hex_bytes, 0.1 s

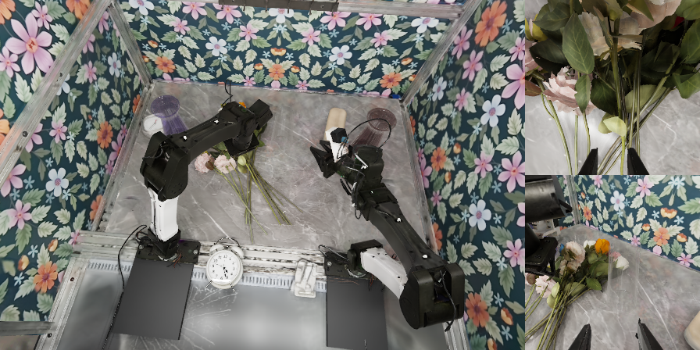R 179 711 469, -58 25 78, 80 1 60, 36. L -70 825 529, -13 96 24, 88 1 47, 24. Camera 946, 1 89 46, 100 -1 0

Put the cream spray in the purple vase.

8237EB7598368477F1A2B80982D8468237E97ACBFC
